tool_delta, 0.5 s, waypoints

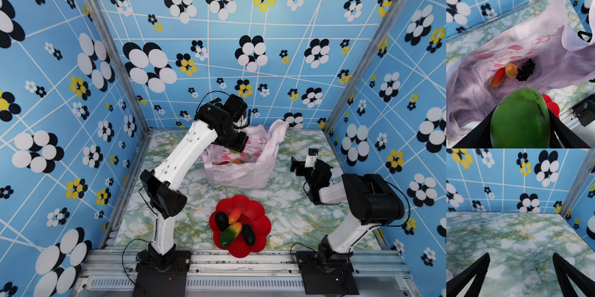R 390 726 558, 2 24 97, 100 -2 -2, 92. L 48 538 480, 29 89 36, 87 -10 -48, 62. Camera 842, 0 76 65, 100 0 0

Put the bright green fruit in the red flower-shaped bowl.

R500500500 L407566527495475544490
